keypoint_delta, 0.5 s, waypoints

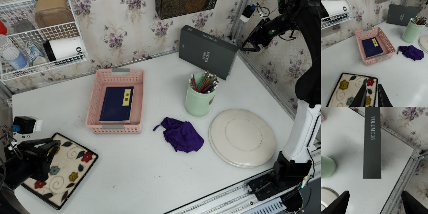R 347 552 691, -43 82 39, 59 -7 80, 83. L -277 508 233, 29 50 81, 95 -2 -33, 15. Camera 779, 0 83 56, 100 0 0

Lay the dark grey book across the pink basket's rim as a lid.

R499510501488492481493511489 L500500500503499499495499502
